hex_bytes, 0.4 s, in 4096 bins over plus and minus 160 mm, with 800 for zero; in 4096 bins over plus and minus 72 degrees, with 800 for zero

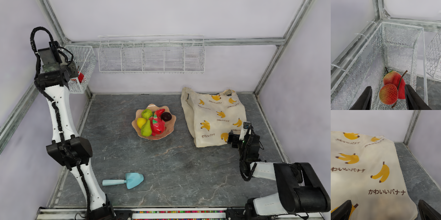R 394 794 487, 23 35 91, 97 -12 -20, 96. L -448 495 650, -31 44 84, 94 5 32, 47. Camera 891, 0 78 63, 100 1 0

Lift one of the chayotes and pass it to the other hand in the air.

8008008008008008000118B78026CC7FE8447FC813
